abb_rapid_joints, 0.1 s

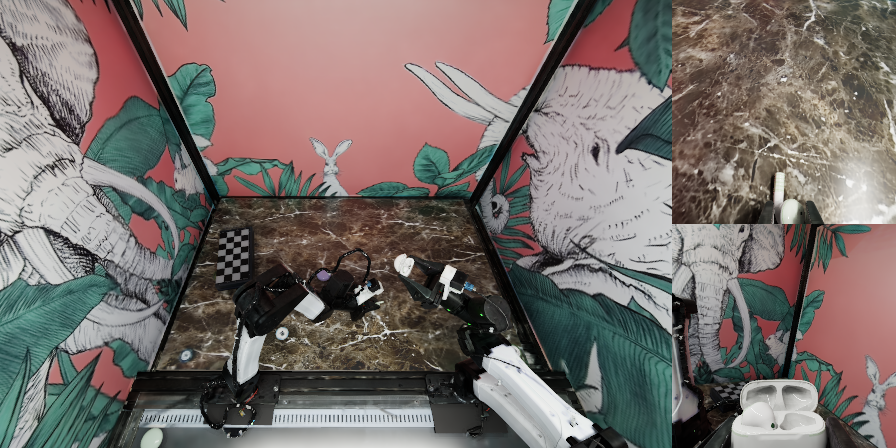R joints 18 38 14 47 -40 5, 203 -124 315, 48 83 30, 82 -54 18, 49. L joints -47 116 44 38 28 12, 243 -82 15, 13 -86 -49, -97 -21 10, 16. Camera -126 53 887, 63 -1 -77, 0 -100 0
T_ROB_R: MoveAbsJ [17.7,37.9,14.0,47.1,-40.2,4.8], vmax, fine, tool0;
T_ROB_R: g_MoveTo 49.1;
T_ROB_L: MoveAbsJ [-46.6,115.7,43.7,37.5,28.4,12.1], vmax, fine, tool0;
T_ROB_L: g_MoveTo 16.2;

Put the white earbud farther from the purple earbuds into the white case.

T_ROB_R: MoveAbsJ [24.2,52.0,17.7,57.3,-38.7,4.9], vmax, fine, tool0;
T_ROB_R: g_MoveTo 38.2;
T_ROB_L: MoveAbsJ [-43.8,97.9,42.3,20.4,24.9,-4.4], vmax, fine, tool0;
T_ROB_L: g_MoveTo 12.6;
